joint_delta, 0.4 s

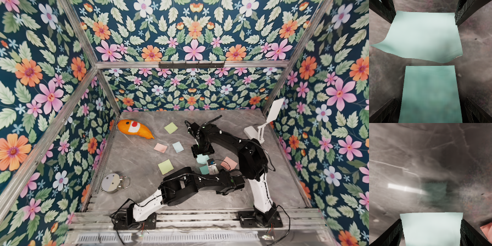R joints 39 124 102 -68 0 27, 321 -41 57, 0 0 -100, 23 -97 0, 73. L joints -75 135 99 -57 -45 -94, 227 -81 14, 68 22 -70, 30 -95 0, 91. Camera -122 62 893, 64 0 -77, -1 -100 -1

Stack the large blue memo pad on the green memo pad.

R500500500500500500496 L501502498501505501495
